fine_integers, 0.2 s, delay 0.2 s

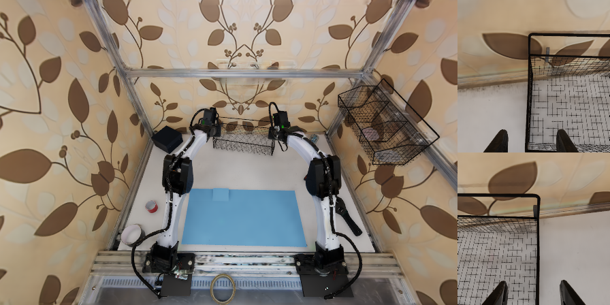R 603 -190 143, 72 -7 -70, -11 -99 -2, 43. L 629 150 147, 74 -9 -67, -12 -99 1, 40. Camera -134 60 880, 63 1 -77, 1 -100 0
60313,-18970,14313,28662,-1794,12156,4345,62944,15038,14746,28145,-1673,12569,3985

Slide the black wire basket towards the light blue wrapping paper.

61650,-19276,9407,28966,-2239,10651,4382,66154,15226,9860,27891,-2214,12882,4002
